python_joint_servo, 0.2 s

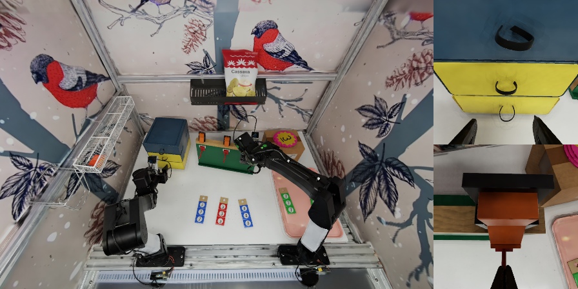R joints 39 102 94 -56 29 43, 382 -105 202, 58 -14 -80, -21 -98 1, 5. L joints 17 84 24 39 22 7, 386 353 124, 93 -10 -34, -11 -99 0, 54. Camera -116 61 899, 64 0 -77, -1 -100 -1
right.servo_j([0.689, 1.784, 1.641, -0.981, 0.507, 0.756])
right.gripper.move(0.005)
left.servo_j([0.294, 1.459, 0.423, 0.686, 0.379, 0.127])
left.gripper.move(0.054)

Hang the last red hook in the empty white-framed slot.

right.servo_j([0.726, 1.726, 1.486, -0.823, 0.590, 0.755])
right.gripper.move(0.000)
